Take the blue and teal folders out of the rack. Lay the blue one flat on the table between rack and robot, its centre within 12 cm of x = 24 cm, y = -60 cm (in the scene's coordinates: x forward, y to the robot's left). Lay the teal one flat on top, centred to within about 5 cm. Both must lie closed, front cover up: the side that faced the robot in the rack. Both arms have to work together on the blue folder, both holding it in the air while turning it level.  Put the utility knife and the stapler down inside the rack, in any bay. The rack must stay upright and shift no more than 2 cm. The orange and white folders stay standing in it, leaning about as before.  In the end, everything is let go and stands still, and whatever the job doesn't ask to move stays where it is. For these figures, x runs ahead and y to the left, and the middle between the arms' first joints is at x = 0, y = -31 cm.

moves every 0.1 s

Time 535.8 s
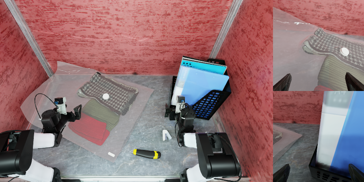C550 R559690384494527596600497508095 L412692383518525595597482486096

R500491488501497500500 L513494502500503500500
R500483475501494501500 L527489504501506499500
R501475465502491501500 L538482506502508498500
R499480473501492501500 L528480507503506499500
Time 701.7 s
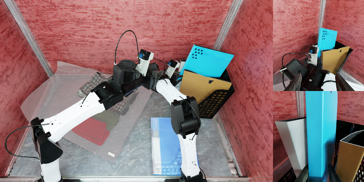C550 R569660411592507539539486409028 L525618378572514568570486430061

R497519504497499500500
R498523504496499499500
R499523504495499499500
R499523504495499499500
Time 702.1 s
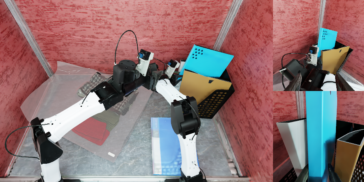C550 R568659411592506539539487409028 L525618378572514568570486430061

R499520504495499500500
R498520504496499500500
R499519504496499500500
R499517504496499500500
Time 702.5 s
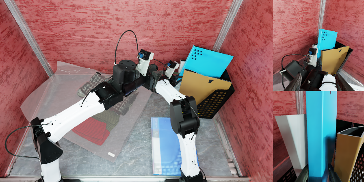C550 R568662411593505538538485409028 L525618378572514568570486430061

R499513504497498501500
R499509504498498502500
R499506504499498502500
R499504503499498502500
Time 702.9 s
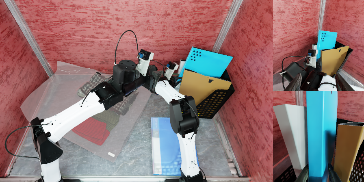C550 R568663411593504537537484409028 L525618378572514568570486430061

R499504503499498502500
R499504503499498502500
R499504503499498502500
R499503503
R499503502
R499503502
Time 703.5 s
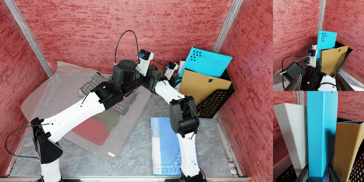C550 R568663412592505538538484409028 L525618378572514568570486430061

R500502501
R500502501
R500502501
R499502501
R499502501
R500502501
hold
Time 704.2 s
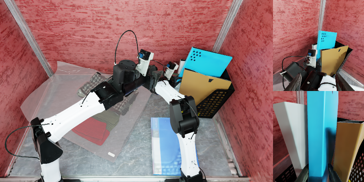C550 R568664412592505538538484409028 L525618378572514568570486430061

hold
hold
hold
hold
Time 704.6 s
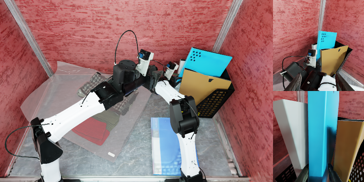C550 R568664412592506538539484409028 L525618378572514568570486430061

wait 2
R499502500
R498505500
R498505499
R497508499
R496510499
R496508499
R497506499
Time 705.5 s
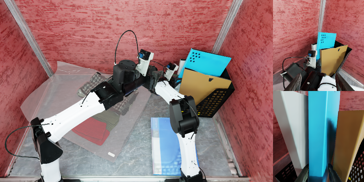C550 R568666412592508539540483410028 L525618378572514568570486430061

R497505499
R497505499501501499514
R497505499501501499508
R498502497501502497500
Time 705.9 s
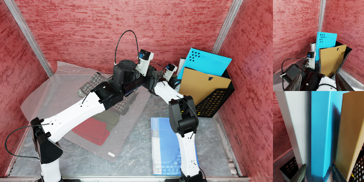C550 R566670414589513543545483412038 L525618378572514568570486430061

R503492493503505494500
R506487492504506494500
R506486492505507494500
R506485492504507494500
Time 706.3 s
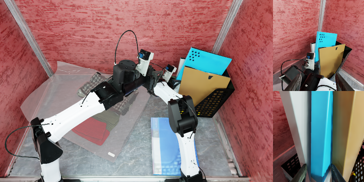C550 R565671414589514544545483412037 L525618378572514568570486430061

R506485492503506494500
R506485492503505494500
R506486493502505494500
R504488494502504495500
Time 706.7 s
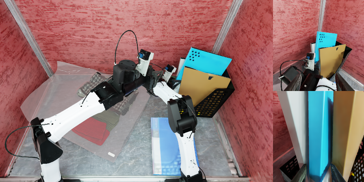C550 R566670413590510541543484411037 L525618378572514568570486430061

R503489495501503497500
R503492497
R502494499
R501496500
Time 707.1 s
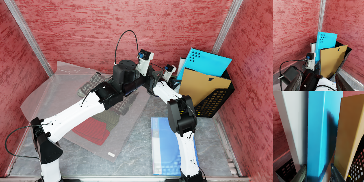C550 R566669412592507539540482410037 L525618378572514568570486430061

R501497501
R501498501
R501498501
hold
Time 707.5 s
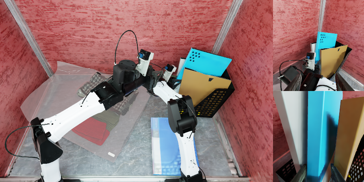C550 R566668412592507539540482410037 L525618378572514568570486430061

hold
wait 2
R500501501501499503500
R500503500501499505500
R500505500500498506500
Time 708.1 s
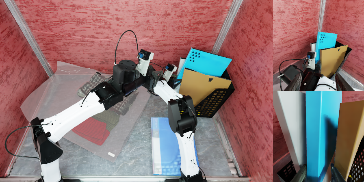C550 R566667412592508539540485410037 L525618378572514568570486430061

R499509500499498507500
R499514500497498507500
R499513500497498507500
R499516500497498507500
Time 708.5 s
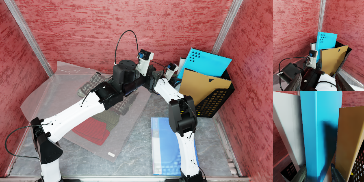C550 R567666412591512540542489410037 L525618378572514568570486430061

R499520499496498507500
R498520500496498507500
R498518500496498508500
R498518500496497508500
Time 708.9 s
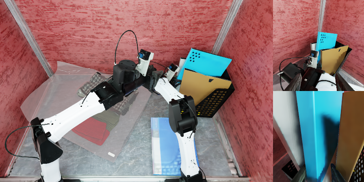C550 R567668411589518541543492410037 L525618378572514568570486430061

R498519500496497508500
R498522500495498507504
R498524499495498507500
R499524498494498506500
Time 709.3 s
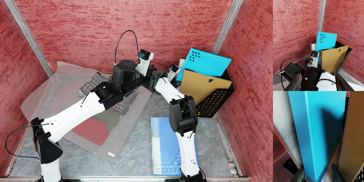C550 R567671412587525542545494411040 L525618378572514568570486430061

R499524499494498506500
R499524498494498505500
R499525497494498504500
R499526497494498504500
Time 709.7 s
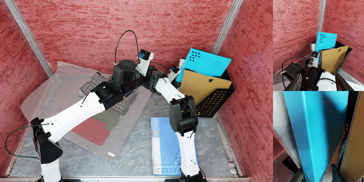C550 R567674412586529542546494411040 L525618378572514568570486430061

R499524498495498504500
R499519499496499504500
R499515499497499503500
R499513499497499502500
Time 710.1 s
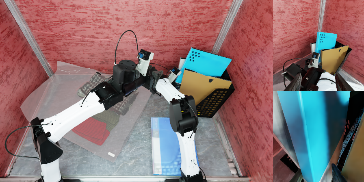C550 R567677411585532542546494411040 L525618378572514568570486430061

R499513499497499501500
R499512499497499501500
R499512499497499501500
R499511499497499501500
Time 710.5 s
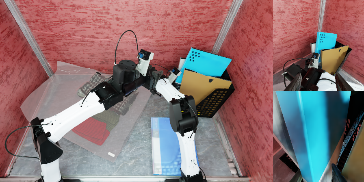C550 R567678411585533542546493412040 L525618378572514568570486430061

R499508499
R499506500
R499503500
R499502500
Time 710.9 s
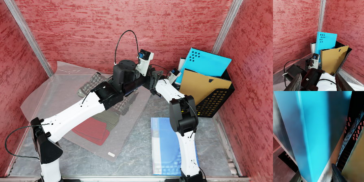C550 R567679411584534542547493412040 L525618378572514568570486430061

R499502500
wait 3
R500501500499500499495
R500501500499500499495
hold
hold
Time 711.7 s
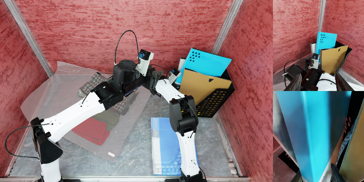C550 R567679411584534542547493412037 L525618378572514568570486430061

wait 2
R500501500500500500495
R500501500500500500495
R499501501500500500495
R500501501500500500506
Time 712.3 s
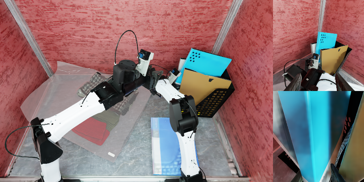C550 R567679411584534542547492412036 L525618378572514568570486430061

R500501501
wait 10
R494500502500499503500
R488498503500499505500
R483496504501498507500
R480494504502498509500
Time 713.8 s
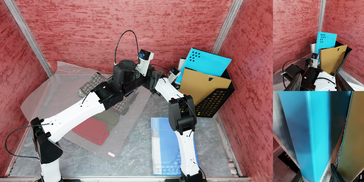C550 R567679411585534540545492411036 L525618378572514568570486430061

R475493502502496509500
R471491502503496508500
R468490502503495506500
R467490502502495504500
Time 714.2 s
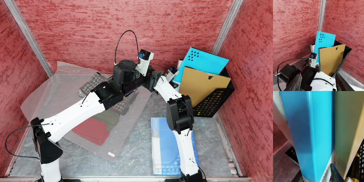C550 R563678412583538541546495411036 L525618378572514568570486430061

R468491500502495502500
R469491499502495501500
R468492499502494500500
R469493499502494499500
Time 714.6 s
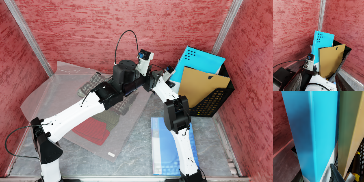C550 R557676413583536543548496412035 L525618378572514568570486430061

R471494499501494499500
R476495499501495500500
R477495499501495500500
R476495499501495500500
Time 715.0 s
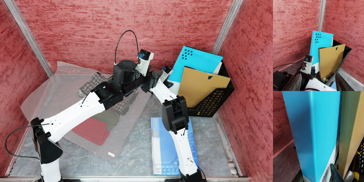C550 R555676413583534544549495413035 L525618378572514568570486430061

R474495499501494500500
R473494499501494499506
R476495499501494500500
R479496499501495501500
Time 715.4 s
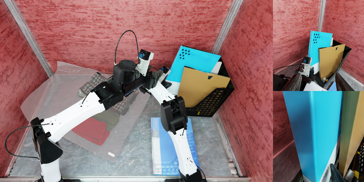C550 R552676412583532546550494414035 L525618378572514568570486430061

R481496500500495501500
R483496500500496502500
R483496500500496502500
R483496500500496502500
